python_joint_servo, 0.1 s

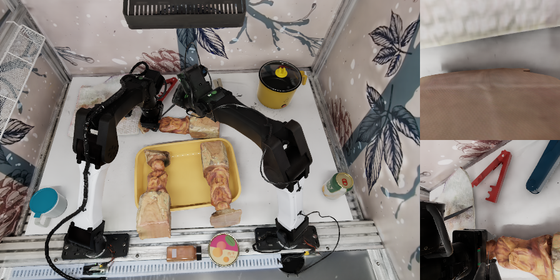R joints 38 113 95 -24 4 54, 446 28 190, 63 42 -66, -9 -79 -60, 1. L joints -19 136 115 -64 0 -102, 452 143 31, 8 -1 -100, 99 -13 8, 52. Camera -129 -45 883, 50 -3 -86, -4 -100 1
right.servo_j([0.659, 1.965, 1.662, -0.422, 0.067, 0.950])
right.gripper.move(0.001)
left.servo_j([-0.340, 2.374, 2.007, -1.118, 0.000, -1.780])
left.gripper.move(0.052)

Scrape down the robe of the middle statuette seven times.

right.servo_j([0.651, 1.970, 1.563, -0.341, 0.064, 0.939])
right.gripper.move(0.000)
left.gripper.move(0.012)
